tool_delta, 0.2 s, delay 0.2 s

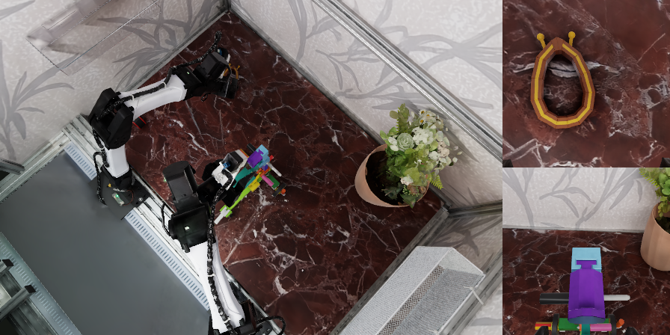R -20 801 173, 66 45 60, 69 -4 -72, 46. L -94 1075 537, 34 84 43, 91 -17 -38, 91. Camera 1166, 0 98 21, 100 0 0

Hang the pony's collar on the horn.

R500500500500500500499 L500491521516499497501
